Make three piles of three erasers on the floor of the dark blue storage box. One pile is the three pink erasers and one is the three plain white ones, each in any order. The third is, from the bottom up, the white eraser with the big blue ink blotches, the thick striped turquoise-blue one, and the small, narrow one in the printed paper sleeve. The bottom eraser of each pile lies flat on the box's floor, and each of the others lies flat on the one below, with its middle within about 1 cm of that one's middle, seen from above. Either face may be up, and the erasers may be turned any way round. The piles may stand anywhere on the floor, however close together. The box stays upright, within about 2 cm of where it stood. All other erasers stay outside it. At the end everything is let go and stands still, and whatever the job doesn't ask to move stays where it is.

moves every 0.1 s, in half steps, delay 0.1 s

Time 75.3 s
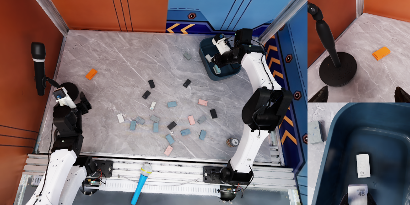C572 R576690373477585548589499545023 L409673312466544583592500538085

R482468524514490507490
R481468522514490507490
R483468521513492506490
R486472519512492504490
R490478514509496503490
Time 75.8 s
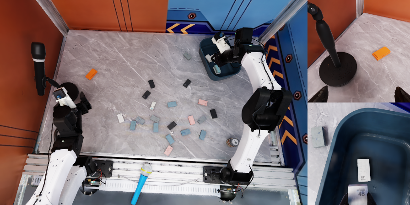C572 R575688375474583550588499547023 L409673312466544583592500538085

R493488507504496502490
R494494502
hold
R499504496
R501508494
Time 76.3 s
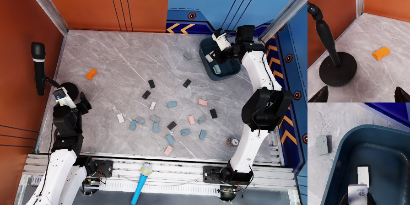C572 R574685377472580553587498549023 L409673312466544583592500538085

R503508493
R504508495
R502506496
R502504499
hold
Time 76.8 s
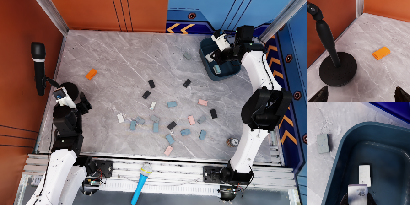C572 R574685376472581552587499549023 L409673312466544583592500538085

hold
hold
hold
hold
R501506512
R497512521
